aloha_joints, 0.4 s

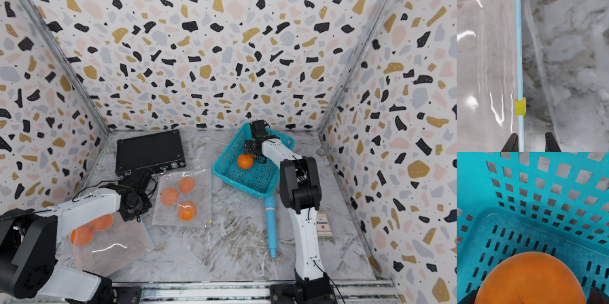R joints 11 138 109 -28 11 15, 584 -215 40, 57 -7 -82, -12 -99 0, 82. L joints -15 91 46 -35 -16 -50, 285 275 27, 26 21 -94, 59 -81 -2, 19. Camera -57 -55 792, 64 -2 -77, -1 -100 2
[-0.261, 1.580, 0.795, -0.603, -0.286, -0.864, 0.20, 0.198, 2.407, 1.907, -0.493, 0.194, 0.265, 0.86]

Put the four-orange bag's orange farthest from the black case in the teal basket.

[-0.268, 1.539, 0.859, -0.725, -0.283, -0.865, 0.20, 0.204, 2.353, 1.939, -0.584, 0.197, 0.261, 0.88]
